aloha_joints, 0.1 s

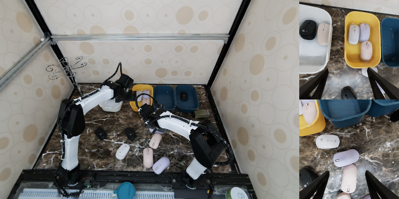R joints 43 90 61 -46 24 58, 282 -132 106, 45 -13 -88, -30 -95 -1, 83. L joints -31 120 104 -46 -8 -30, 459 62 144, 49 -12 -86, 0 -99 14, 91. Camera -167 -97 858, 66 2 -75, 2 -100 0
[-0.546, 2.088, 1.814, -0.794, -0.144, -0.526, 0.98, 0.755, 1.578, 1.068, -0.802, 0.427, 1.009, 0.89]

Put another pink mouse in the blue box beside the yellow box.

[-0.553, 2.083, 1.822, -0.803, -0.159, -0.528, 0.99, 0.944, 1.596, 1.003, -0.895, 0.513, 1.416, 0.90]
